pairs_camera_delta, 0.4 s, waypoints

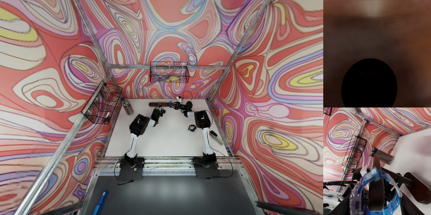R 106 -29 987, -98 -19 5, 0 23 97, 65. L -17 18 1046, 23 -54 81, 97 20 -15, 20. Camera 896, 0 -62 -78

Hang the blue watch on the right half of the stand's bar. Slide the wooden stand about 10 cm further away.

R: position x=-32 y=-1 z=-2 rotation rx=-0.2 ry=-0.3 rz=-0.6 grip=-2 | L: position x=+0 y=+0 z=+0 rotation rx=-0.1 ry=+0.0 rz=+0.0 grip=-20
